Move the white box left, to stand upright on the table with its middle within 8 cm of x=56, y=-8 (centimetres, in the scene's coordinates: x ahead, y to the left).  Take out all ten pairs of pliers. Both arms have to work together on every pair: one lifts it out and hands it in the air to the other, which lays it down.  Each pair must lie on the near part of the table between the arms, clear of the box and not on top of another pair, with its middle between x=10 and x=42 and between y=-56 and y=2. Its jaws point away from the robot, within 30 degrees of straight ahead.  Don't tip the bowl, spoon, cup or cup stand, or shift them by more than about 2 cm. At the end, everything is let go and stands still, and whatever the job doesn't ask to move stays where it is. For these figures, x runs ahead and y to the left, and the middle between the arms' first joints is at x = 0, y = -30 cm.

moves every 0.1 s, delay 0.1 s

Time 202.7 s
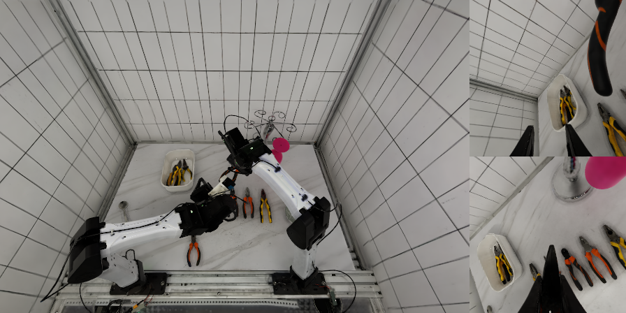C550 R509665373496584553581534452018 L469662354478525594554584491031

R492516485500490498490 L464512506493496493500
R492518483500489498490 L464516509491495492500
R493525477498488496490 L456520512489493490500
R491526474496486495490 L457520513489493489500
R488526474496486495490 L464521512488494487500
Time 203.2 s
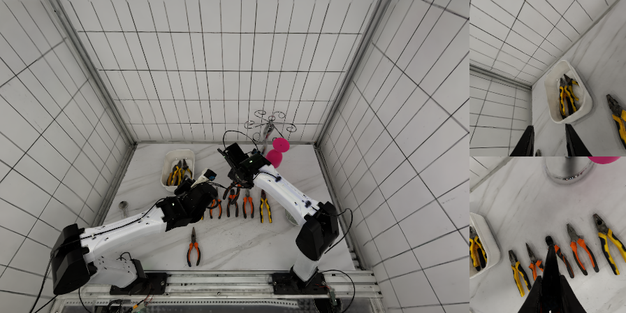C550 R510676363495588547589525461018 L454664360473535590565576490031

R487526474496486495490 L469522512488494487500
R485526472496486495490 L473523512487494487500
R482525471495486494490 L476522513487494486500
R482523472495487494490 L480518513488494486500
R479522471495487494490 L484518516488494486500
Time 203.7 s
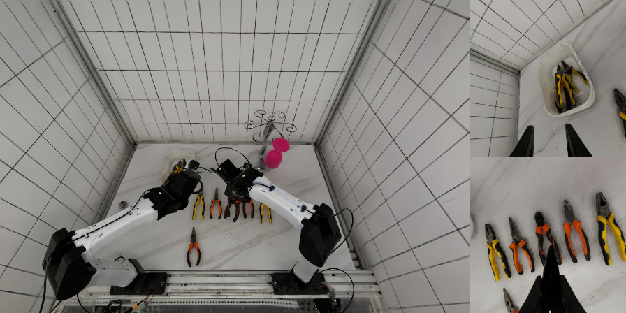C550 R506686352496592539596515475018 L444669366472549583576564488031

R478524470494487493490 L486521516487494486500
R478526470493487492490 L486522515487494486500
R476528469492487490490 L487521514487493486500
R476531468490488488490 L488520514487493486500
R476530467490488488490 L489520514487493486500
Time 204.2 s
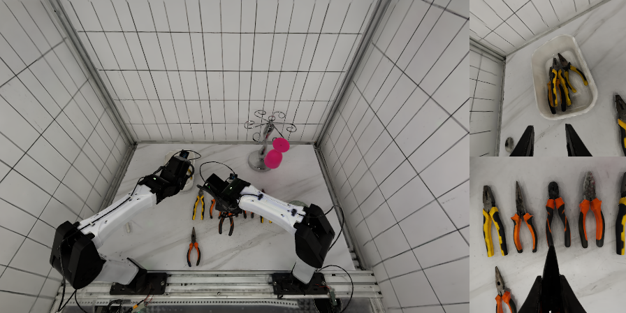C550 R496694340497595532600506493018 L437674375475564573588546490031

R474524467491488489490 L488521514487493486500
R473519468492488490490 L488522513487492485500
R473518468492488490490 L489521513487492485500
R478527471492490489490 L488522514486492484500
R484534473492491489490 L488522514485492484500
